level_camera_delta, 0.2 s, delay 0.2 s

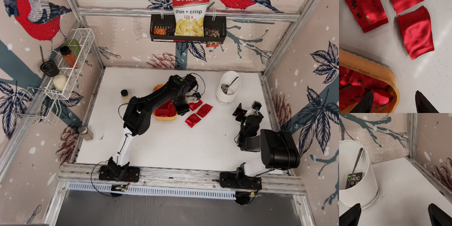R 430 841 526, 34 17 93, 93 8 -35, 85. L 61 866 529, 7 100 6, 37 3 -93, 54. Camera 974, 0 86 51, 100 0 0

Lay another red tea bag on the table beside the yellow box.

R500500500 L445483509499536505504
